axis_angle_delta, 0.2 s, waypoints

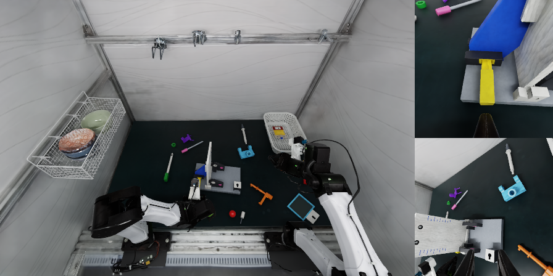R 260 -237 255, 70 42 -57, -3 -79 -61, 23. L 202 97 44, 83 -8 -56, -9 -100 1, 0. Camera -134 37 862, 65 1 -76, 0 -100 -1

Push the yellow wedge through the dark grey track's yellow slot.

right position: 0.0 0.0 0.0; rotation: -0.60 -0.45 0.67 0.2; gripper: 2.3
left position: 1.1 -0.4 0.1; rotation: 0.51 0.22 -0.83 0.7; gripper: 0.0
